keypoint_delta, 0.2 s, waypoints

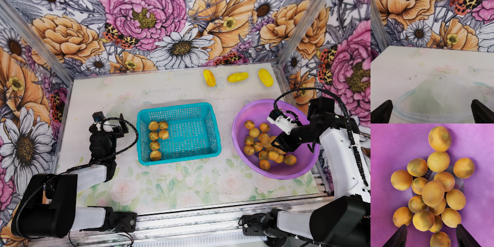R 351 682 247, -20 96 21, 77 2 63, 59. L -329 706 354, -20 23 95, 98 -1 21, 93. Camera 822, -1 91 42, 100 1 0

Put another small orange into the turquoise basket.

R495533509496501498504500503
